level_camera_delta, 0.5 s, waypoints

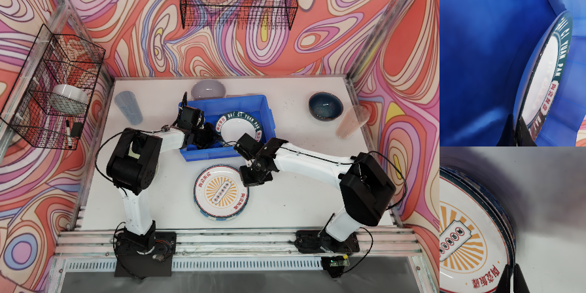R 95 839 308, -18 98 -1, 96 18 21, 3. L -13 861 505, 68 67 30, 60 -74 31, 5. Camera 896, -1 88 48, 100 1 0

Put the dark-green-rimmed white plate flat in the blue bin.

R500500500500500500499 L499500499499500501524
